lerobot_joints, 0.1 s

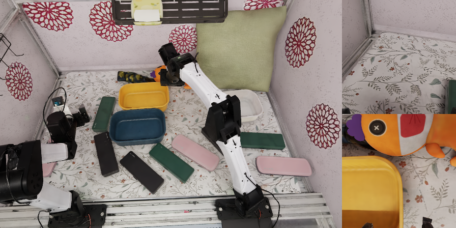R joints 27 138 138 -62 5 27, 519 -51 150, 49 13 -86, 3 -99 -13, 43. L joints 7 88 24 48 -6 -3, 399 376 127, 94 22 -27, 24 -97 3, 93. Camera -139 -30 838, 57 -2 -82, -4 -100 0
{"right_j1.pos": 27.0, "right_j2.pos": 138.2, "right_j3.pos": 137.9, "right_j4.pos": -61.9, "right_j5.pos": 5.3, "right_j6.pos": 26.8, "right_grip.pos": 46, "left_j1.pos": 7.4, "left_j2.pos": 88.2, "left_j3.pos": 24.3, "left_j4.pos": 47.8, "left_j5.pos": -6.2, "left_j6.pos": -2.9, "left_grip.pos": 100}

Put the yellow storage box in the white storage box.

{"right_j1.pos": 27.7, "right_j2.pos": 140.3, "right_j3.pos": 138.1, "right_j4.pos": -60.9, "right_j5.pos": 4.4, "right_j6.pos": 25.7, "right_grip.pos": 47, "left_j1.pos": 7.4, "left_j2.pos": 88.2, "left_j3.pos": 24.3, "left_j4.pos": 47.8, "left_j5.pos": -6.2, "left_j6.pos": -2.9, "left_grip.pos": 100}
